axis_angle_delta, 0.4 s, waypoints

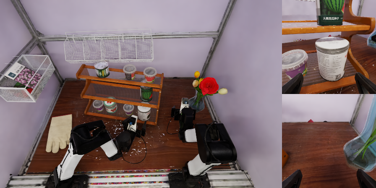R 383 -331 105, 93 -16 -34, -15 -99 7, 92. L 312 -53 90, 92 -40 -6, -40 -92 -1, 92. Camera -143 -65 871, 65 -1 -76, -2 -100 0

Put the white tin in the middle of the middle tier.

right position: 0.0 0.0 0.0
left position: 7.0 -4.3 -0.2; rotation: -0.36 -0.54 -0.76 0.9; gripper: 9.2
